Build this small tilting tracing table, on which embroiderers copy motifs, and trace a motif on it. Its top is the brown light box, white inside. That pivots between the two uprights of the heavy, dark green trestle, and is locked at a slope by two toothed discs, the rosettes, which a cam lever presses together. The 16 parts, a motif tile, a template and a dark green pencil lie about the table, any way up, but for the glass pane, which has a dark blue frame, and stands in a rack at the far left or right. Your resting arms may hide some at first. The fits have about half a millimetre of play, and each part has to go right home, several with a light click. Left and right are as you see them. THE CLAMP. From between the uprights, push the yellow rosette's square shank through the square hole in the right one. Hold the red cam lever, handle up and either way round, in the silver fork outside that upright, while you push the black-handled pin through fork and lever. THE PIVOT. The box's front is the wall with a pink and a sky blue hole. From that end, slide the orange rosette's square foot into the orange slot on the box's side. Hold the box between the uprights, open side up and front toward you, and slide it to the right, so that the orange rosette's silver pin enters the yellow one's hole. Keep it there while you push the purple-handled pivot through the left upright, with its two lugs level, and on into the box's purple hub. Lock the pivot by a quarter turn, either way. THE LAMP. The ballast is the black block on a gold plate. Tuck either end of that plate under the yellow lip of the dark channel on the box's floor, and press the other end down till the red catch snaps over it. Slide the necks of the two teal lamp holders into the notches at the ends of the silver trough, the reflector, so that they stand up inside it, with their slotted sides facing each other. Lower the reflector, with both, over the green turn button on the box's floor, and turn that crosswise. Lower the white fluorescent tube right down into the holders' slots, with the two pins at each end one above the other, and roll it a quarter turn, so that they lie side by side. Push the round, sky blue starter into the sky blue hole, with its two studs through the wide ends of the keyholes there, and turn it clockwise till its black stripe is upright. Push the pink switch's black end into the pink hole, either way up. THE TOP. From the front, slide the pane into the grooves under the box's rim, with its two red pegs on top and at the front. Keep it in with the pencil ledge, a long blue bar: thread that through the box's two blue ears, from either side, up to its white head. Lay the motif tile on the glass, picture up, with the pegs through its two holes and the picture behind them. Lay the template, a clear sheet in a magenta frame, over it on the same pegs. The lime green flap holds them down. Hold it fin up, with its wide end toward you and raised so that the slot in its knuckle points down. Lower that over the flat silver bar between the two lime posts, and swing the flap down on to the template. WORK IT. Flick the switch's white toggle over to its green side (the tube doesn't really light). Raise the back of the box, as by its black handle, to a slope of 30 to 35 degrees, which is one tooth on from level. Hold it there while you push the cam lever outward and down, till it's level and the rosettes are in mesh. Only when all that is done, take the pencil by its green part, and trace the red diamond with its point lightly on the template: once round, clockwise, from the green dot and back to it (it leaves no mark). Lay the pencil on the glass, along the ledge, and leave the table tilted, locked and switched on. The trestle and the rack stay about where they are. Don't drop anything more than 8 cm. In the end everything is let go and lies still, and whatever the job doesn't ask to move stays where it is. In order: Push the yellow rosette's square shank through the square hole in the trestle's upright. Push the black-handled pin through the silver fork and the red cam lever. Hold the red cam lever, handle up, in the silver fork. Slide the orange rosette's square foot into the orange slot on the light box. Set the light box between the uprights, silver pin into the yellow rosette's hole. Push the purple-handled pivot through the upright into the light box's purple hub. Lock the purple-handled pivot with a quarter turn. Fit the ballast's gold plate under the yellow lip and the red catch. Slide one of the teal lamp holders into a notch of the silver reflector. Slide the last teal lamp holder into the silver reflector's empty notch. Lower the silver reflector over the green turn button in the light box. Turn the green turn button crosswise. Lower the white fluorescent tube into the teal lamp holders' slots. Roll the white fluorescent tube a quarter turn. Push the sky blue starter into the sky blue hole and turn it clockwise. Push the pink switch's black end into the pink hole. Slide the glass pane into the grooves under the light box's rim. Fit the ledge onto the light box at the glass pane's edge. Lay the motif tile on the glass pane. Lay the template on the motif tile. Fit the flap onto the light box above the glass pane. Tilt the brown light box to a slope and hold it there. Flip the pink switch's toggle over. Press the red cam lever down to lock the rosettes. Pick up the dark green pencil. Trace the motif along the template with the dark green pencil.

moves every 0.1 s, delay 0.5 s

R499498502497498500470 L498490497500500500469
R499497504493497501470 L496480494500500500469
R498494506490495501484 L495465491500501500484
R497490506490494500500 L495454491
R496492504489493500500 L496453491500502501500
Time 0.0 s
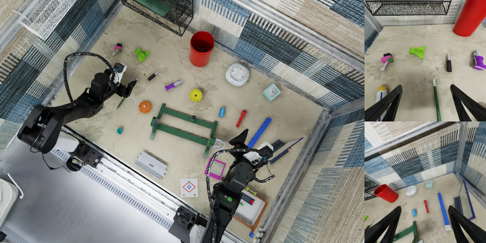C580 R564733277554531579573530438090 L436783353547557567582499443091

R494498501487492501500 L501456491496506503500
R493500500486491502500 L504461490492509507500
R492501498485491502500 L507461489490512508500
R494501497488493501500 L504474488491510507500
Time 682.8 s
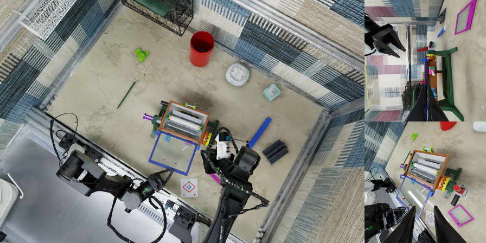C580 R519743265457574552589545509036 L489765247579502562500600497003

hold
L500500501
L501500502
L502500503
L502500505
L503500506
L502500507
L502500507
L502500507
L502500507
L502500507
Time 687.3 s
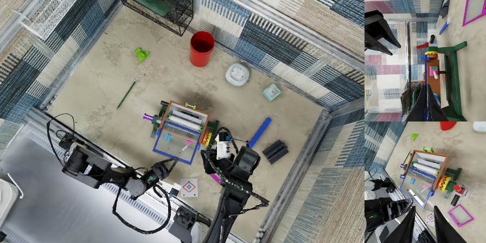C580 R519743265457574552589545509036 L494765259579501562500600498003

L504501507502500500498
L502501505
L502501505
L502501506
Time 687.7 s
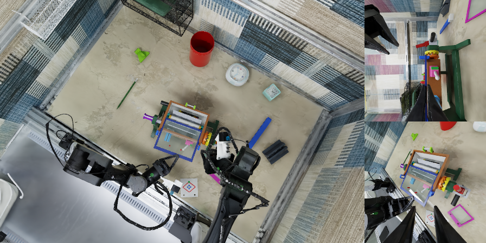C580 R519743265457574552589545509036 L495765262579501562500600499003

L502501506
L501501503
hold
hold
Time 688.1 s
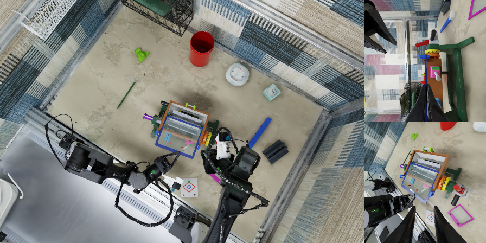C580 R519743265457574552589545509036 L496765264579500561500600499003

hold
hold
hold
hold
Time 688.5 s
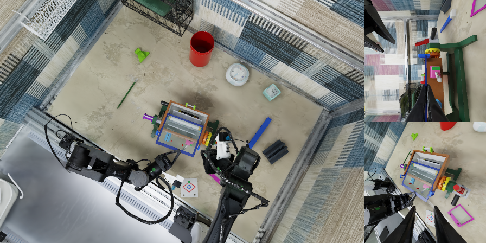C580 R519743265457574552589545509036 L496765266579500561500600499003

hold
hold
hold
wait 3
L502500503
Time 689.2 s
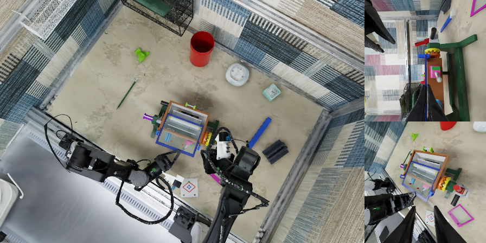C580 R519743265457574552589545509036 L496766266579500561501600500003

L504500507
L505500510
L507500514
L507500515
L507500514
L507500514
L507500514
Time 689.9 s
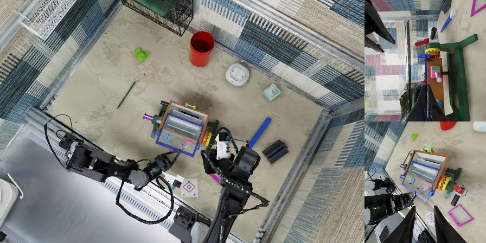C580 R519743265457574552589545509036 L496766267579500561501600500003

L505500510
L505500509
L505500509
L505500510
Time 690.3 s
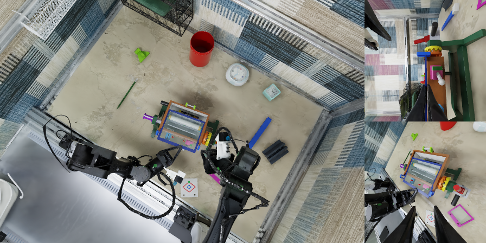C580 R519743265457574552589545509036 L498766271579499561501600500003

L505500511
L505500511
L505500511
L505500511
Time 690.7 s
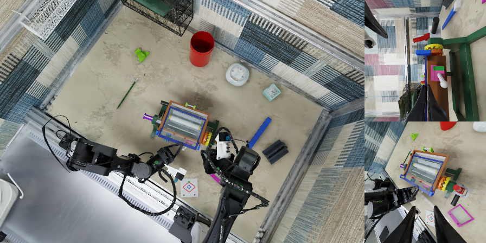C580 R519743265457574552589545509036 L499766273579499561501600500003

L504500509
L503500507
L503500505
L503500505
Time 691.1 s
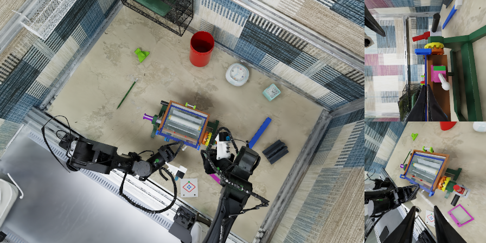C580 R519743265457574552589545509036 L499766275579499561501600500003

L503500505
L502500504
L501500503
hold
